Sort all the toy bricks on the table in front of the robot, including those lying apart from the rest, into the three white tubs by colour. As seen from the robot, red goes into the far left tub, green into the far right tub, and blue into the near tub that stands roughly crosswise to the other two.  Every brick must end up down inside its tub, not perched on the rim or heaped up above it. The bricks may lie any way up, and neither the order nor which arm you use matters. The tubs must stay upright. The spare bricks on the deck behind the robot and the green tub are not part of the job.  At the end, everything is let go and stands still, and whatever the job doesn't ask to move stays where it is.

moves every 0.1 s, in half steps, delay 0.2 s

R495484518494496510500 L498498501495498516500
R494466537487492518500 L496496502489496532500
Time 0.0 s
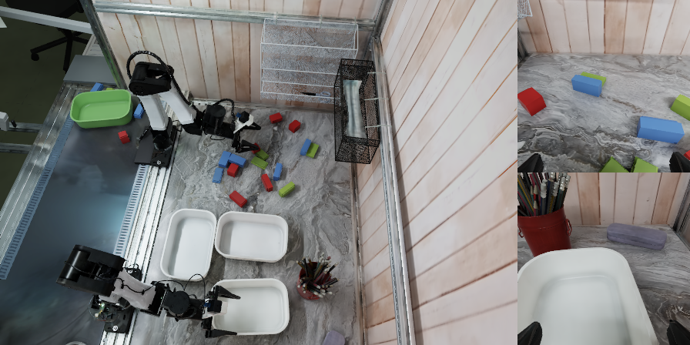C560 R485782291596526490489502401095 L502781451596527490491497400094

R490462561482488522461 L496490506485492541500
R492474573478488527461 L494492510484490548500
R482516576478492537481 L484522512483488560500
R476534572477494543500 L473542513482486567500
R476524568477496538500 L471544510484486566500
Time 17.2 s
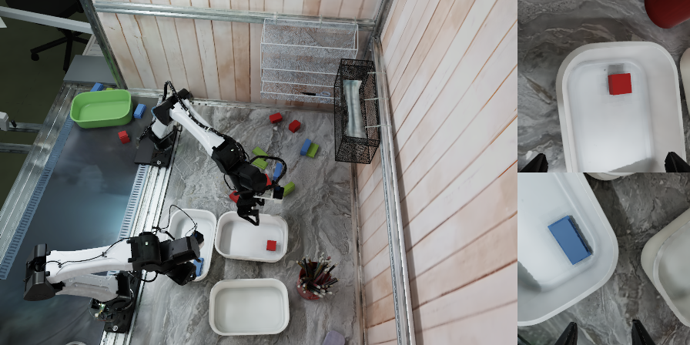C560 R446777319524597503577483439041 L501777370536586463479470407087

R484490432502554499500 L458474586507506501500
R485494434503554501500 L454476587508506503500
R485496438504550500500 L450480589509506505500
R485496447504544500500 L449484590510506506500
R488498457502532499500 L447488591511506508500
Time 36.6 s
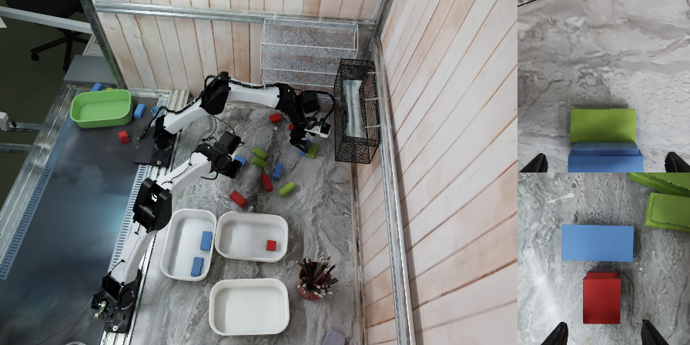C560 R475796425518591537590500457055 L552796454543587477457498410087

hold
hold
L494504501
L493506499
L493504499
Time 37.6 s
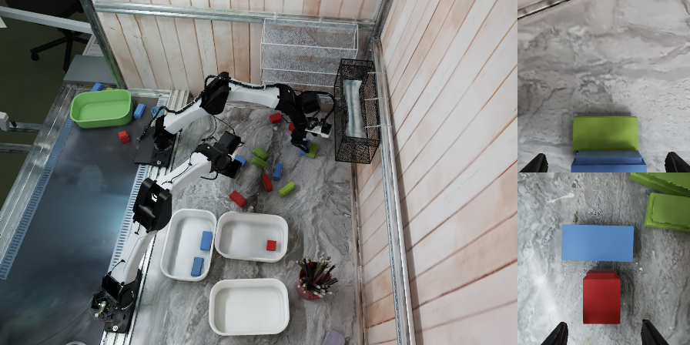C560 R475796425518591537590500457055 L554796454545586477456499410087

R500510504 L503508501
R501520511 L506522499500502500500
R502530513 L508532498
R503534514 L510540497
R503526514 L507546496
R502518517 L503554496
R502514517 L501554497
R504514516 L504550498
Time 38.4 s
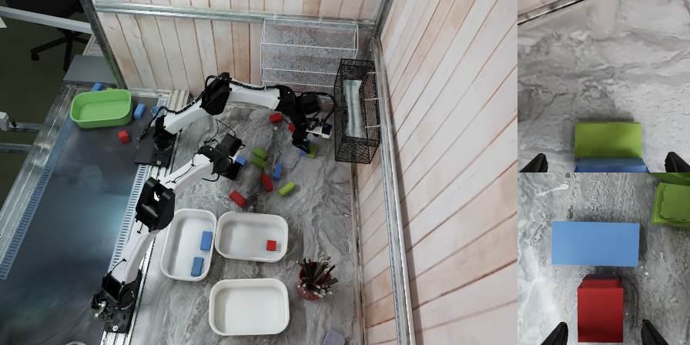C560 R475802426517592536590500457055 L555798454547585477456500410087

R501514515 L504546498
R501516515 L504546498
R501516515 L501546497
R500510513 L501542497
R499506512 L499538498
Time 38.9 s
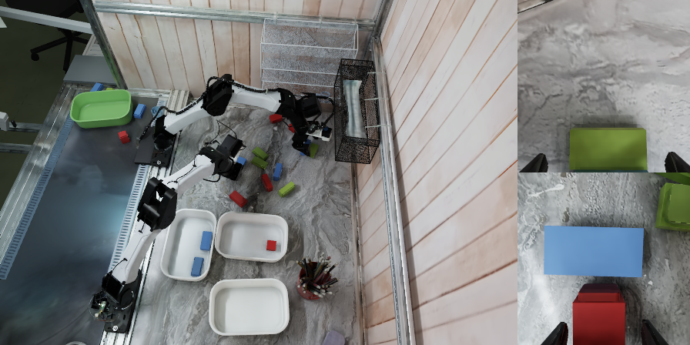C560 R476805427517592536591500458055 L556802454547585477456500410087

R500502509 L499532498
R500500509 L497530499
R500500509 L497530499
R498500510 L497528499
R499500507 L497518499
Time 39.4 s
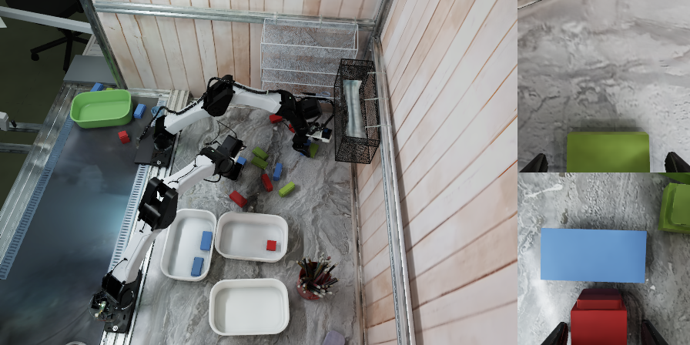C560 R476806428517591537591500458055 L556804453547585477455500410087

R497502504 L499506498
L500498500
L500496500
R501504497 L500496500
R501504497 L500496500
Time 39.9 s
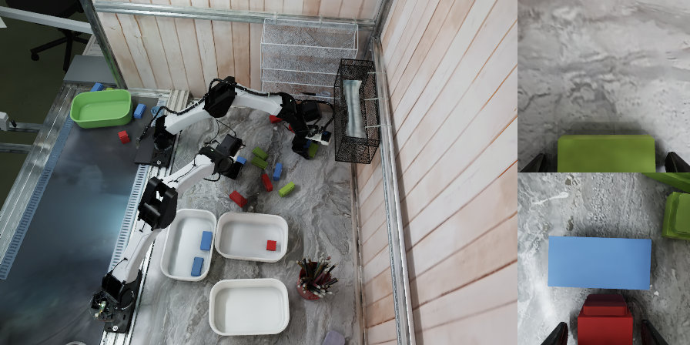C560 R476805429518591538591500458055 L556807453545586477455499411087

R501504497 L500496500
R501504497 L500496500
R499502498 L500496500
L500494500
L503494501
L503494501
R499500498501500502460 L503494501500500500461
R499500498501500502460 L503494501500500500461
R499500498500500500480 L503494501500500500480
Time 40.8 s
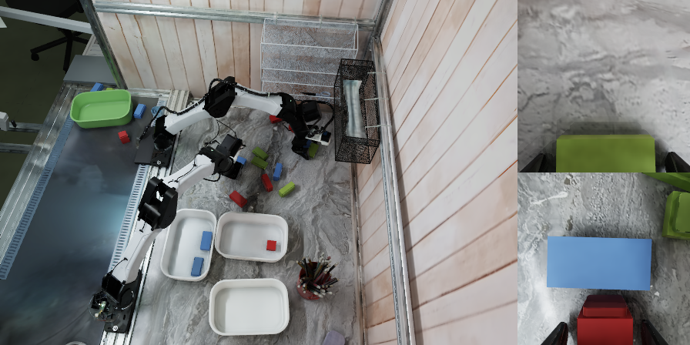C560 R476806429518591538591500458046 L555808453545586477455499411078

R501500497500500500486 L503494501500500500487
R501500497500500500486 L501496502500500500487
R501502497500500500486 L498500501500500500487
R502464495506500495490 L498466501498498492490
R503426492515500490490 L498428501498496483490
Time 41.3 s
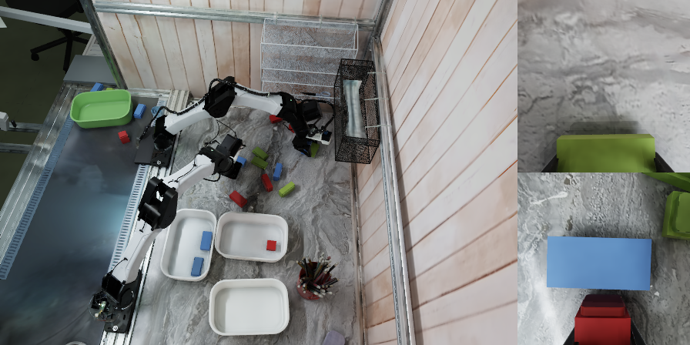C560 R476806429518591538591500458031 L556807453545586476455499411063

R507400479515500486490 L492396497498496474490
R514374473518500482490 L497358495497496463490
R527362469518500478490 L488356486497496462490
R535368458515500477490 L477376476496494464490
R537390444510500479490 L456418466497496475490
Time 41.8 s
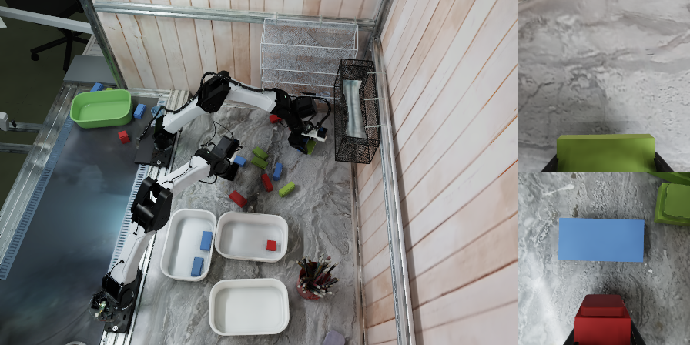C560 R474799425520590540590499457031 L552798453550584476455502411063

R533410432505498482490 L446448462496496482490
R530426425500498482490 L442462464497494486490
R531430422498498483490 L442466468497494486490
R530434421497498481490 L443462470498492483490
R530438421496496482490 L444460472498492483490
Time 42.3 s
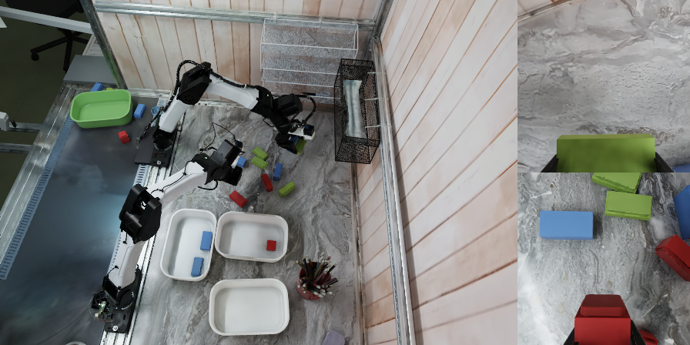C560 R479786412526587542589494455031 L538790445554580474454502411063

R528444417494496483490 L444462472498492483490
R528448417493496486490 L444464472497492486490
R526456413491496487490 L442468473497492486490
R523460411489496487490 L439472472498492487490
R522466409486496489490 L437476471496490488490
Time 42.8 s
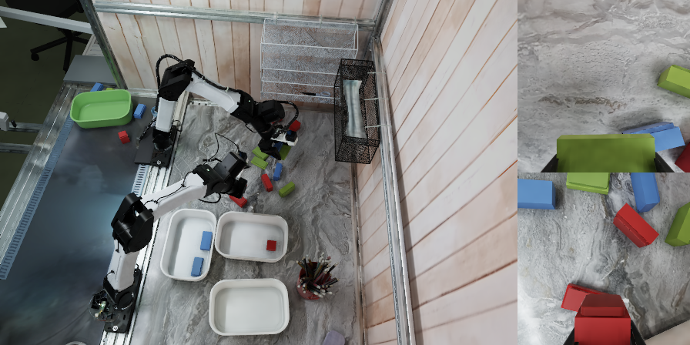C560 R485781396532587538588487455031 L523788437555579472453502412063

R519468408487496491490 L437476473496490488490
R518478411483496493490 L436478474496490488490
R516488410482496495490 L438480475496490488490
R513508418480494501490 L437482473495490489490
R510522421479494504490 L437484473496490491490
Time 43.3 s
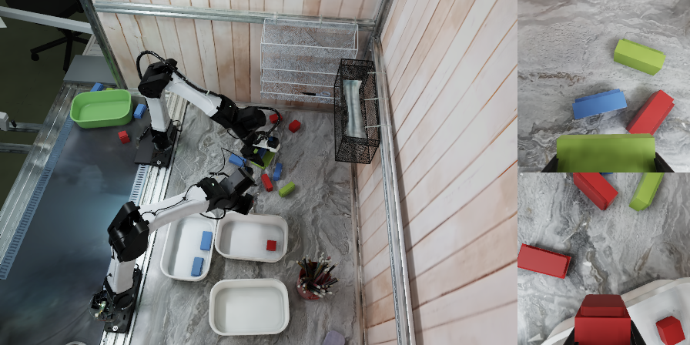C560 R491780379535589530587481455031 L507787429555578471452502412063

R505540437478494509490 L437484476496490491490
R500558451476494514490 L437486476496488491490
R497570466477494516490 L435488477494488492490
R495570476478494518490 L435492477495488494490
R498550483482496513490 L436492478495488494490
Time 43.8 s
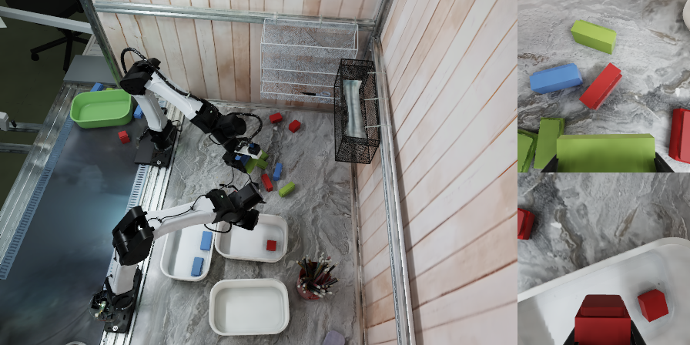C560 R494788366531593520588480457031 L491785421556577469450501413063

R501534488487496509490 L434494479494488496490
R503522492490496507490 L430498481495486498490
R502518495492496506490 L427504483496486500490
R502514495492498506490 L426512485499486503490
R500508496494498505490 L428520489500484504490
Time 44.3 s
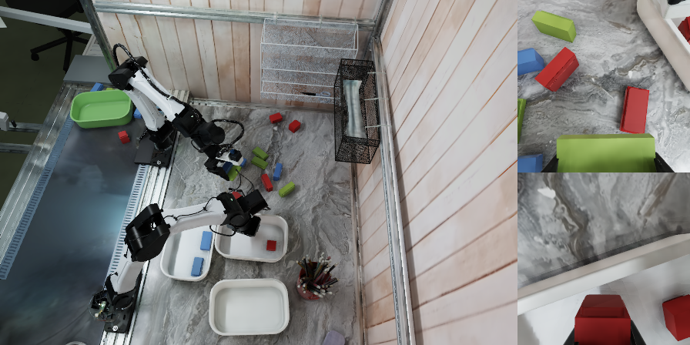C560 R493799364522597512590484460031 L476783412556575464448498415063

R499502494495498503490 L434534493502484508490
R499496494 L438548497504482509490
R499496494 L453566503510480511490
R499496494 L469572509512480510490
R500496496 L482572513513480509490
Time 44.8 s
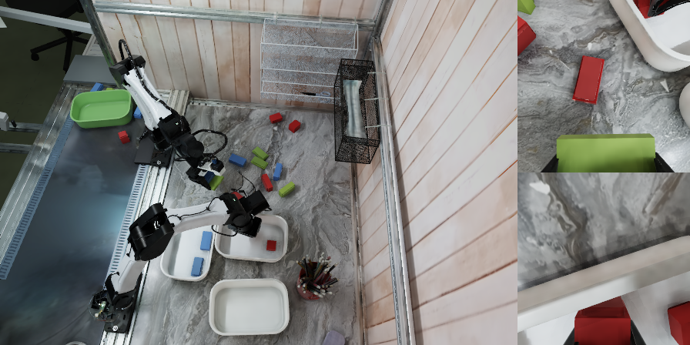C560 R494801364521597510591485461031 L460787404551577463447495416063

R498494496 L494550514508482503490
R499496498 L503536510504486498490
L509532509503486496490
L509532509504488498490
L508530512504490498490
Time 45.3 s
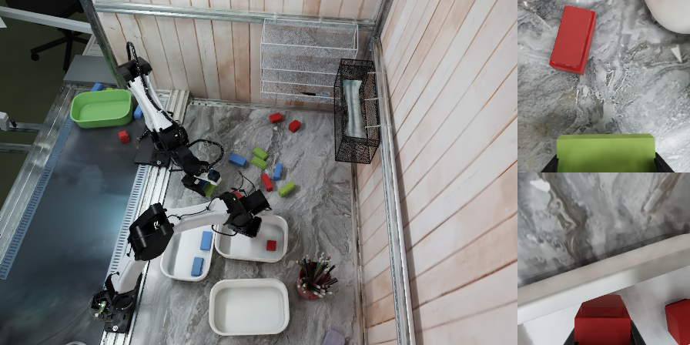C560 R493800364521597509591484461031 L455798404546584471450498413063

L508524512503490496490
L508524512503490496490
L506522513504490498490
L506522513504492498490
L506522513504492498490
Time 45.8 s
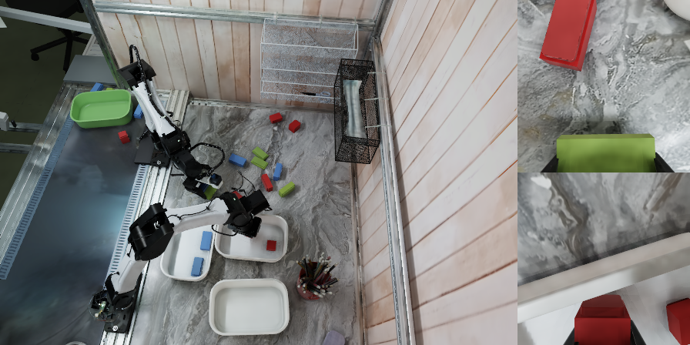C560 R493801363520598509591485462031 L455803404544586474451499413063

L506522513503492496490
L506518513503492496490
L506512513502492495490
R500500500500500500514 L507510514502492495517
R500502500500500500511 L505508515502492495517
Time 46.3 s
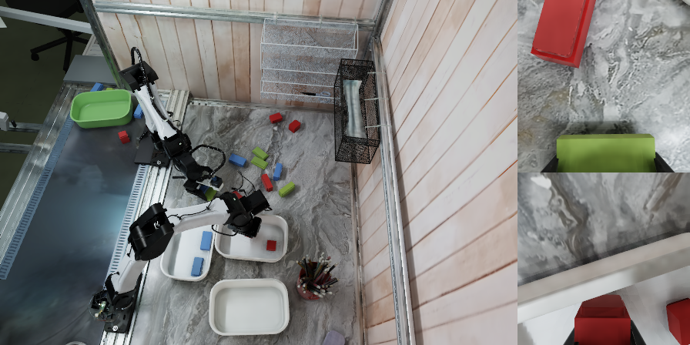C560 R493801363520598509591485462031 L455805404543587475451499413063

R500502500500500500507 L505510515503492496513
R500502500 L504510516503492496500
L505508515503492496500
L505504511501494497500
L504502504
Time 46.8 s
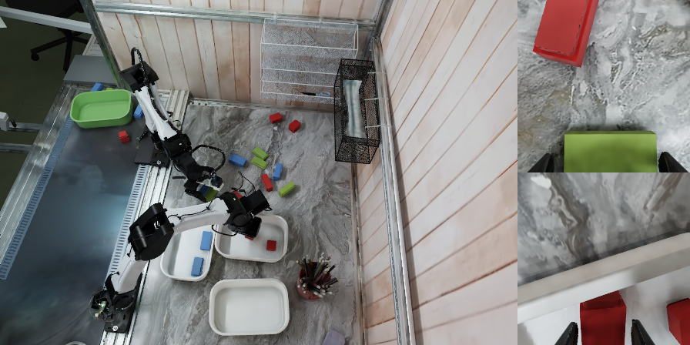C560 R493801363520598509591485462040 L455806405545586476453500412078

hold
hold
hold
hold
hold
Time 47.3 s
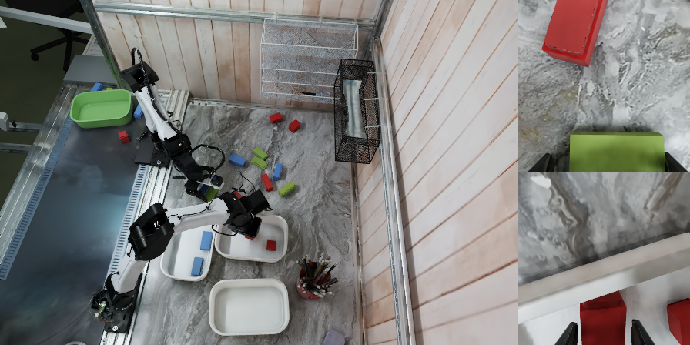C560 R493801363520598509591485462040 L455806405546586477455500411078

L502470504496502496500
L508440507491502491500
L508432507490502489500
L520434522496496491500
L530442534503488496500
L547444546509480500500
L558440549511478499500
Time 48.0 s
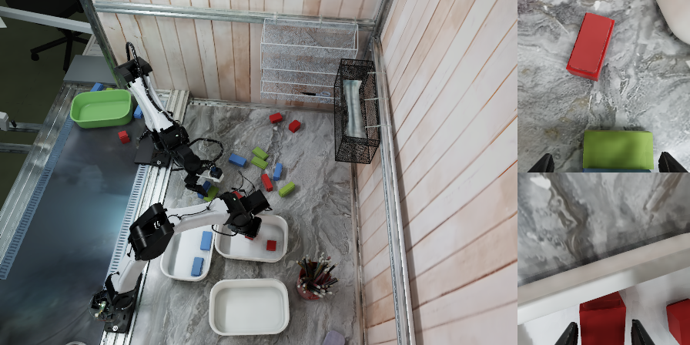C560 R493801363520598509591485462040 L458798407551582473457497410078

L561452555513476500500
L559464560515476504500
R500482500503500496500 L558476563518476505500
R500464500505500493500 L560478562518474505500
R496434506507500488500 L558478558517476503500
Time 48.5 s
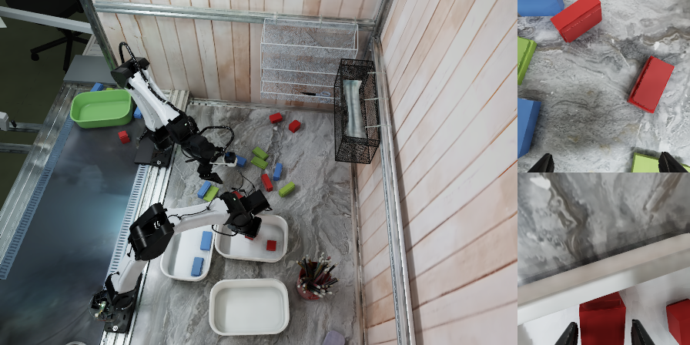C560 R493801363520598509591485462040 L470789417555582487476501403078

R492406511512500483500 L556480555517478503500
R492400511511500481500 L544482543514484502500
R478398524511502486500 L547482546514482502480
R463410534509502491500 L552482550514478502480
R447424546507504496500 L563482560516474501489
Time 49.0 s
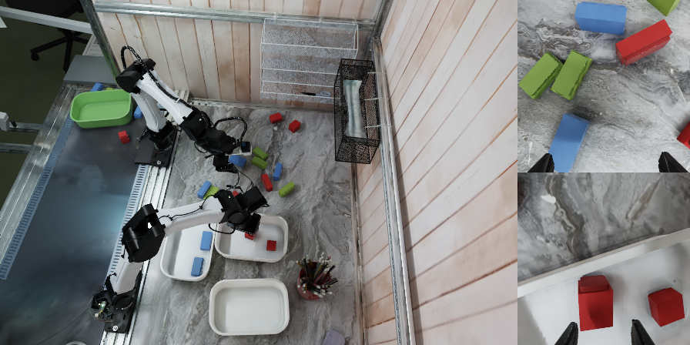C560 R494792364527595513590480461040 L482788428554584504494509401074

R443424553508506498500 L567484563517472498500
R443424557509508500516 L565486564517472498500
R444428559509508500516 L565486564517470498500
R440440559508510503508 L566484566516470496500
R435450559507510505500 L567482567516468496500
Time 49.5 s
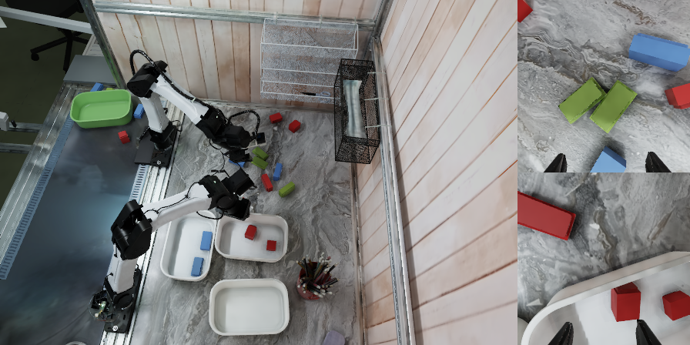C560 R485784375526595515591481462051 L494787439552583521511518402059

R435456557506510508500 L565484568515468495500
R437462558504510509500 L564484566515468495500
R437474558501512511500 L562484567517468494500
R435488557498512514500 L562484567516468492500
R433508553495512518500 L563484569516468492500
